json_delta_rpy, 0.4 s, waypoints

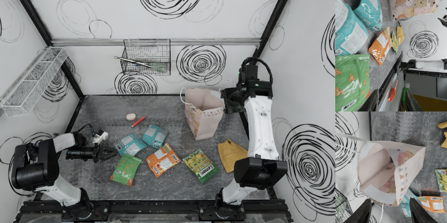R 376 -321 321, 53 13 -84, -83 -13 -54, 53. L 224 197 134, 9 -96 -28, -10 -29 95, 37. Camera -128 -61 879, 64 0 -77, -1 -100 0

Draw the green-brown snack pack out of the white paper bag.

{"right": {"position": {"x": -11.6, "y": -3.6, "z": 7.4}, "rotation": {"roll": 0.7, "pitch": -2.1, "yaw": 1.7}, "grip": 0.58}, "left": {"grip": 0.41}}
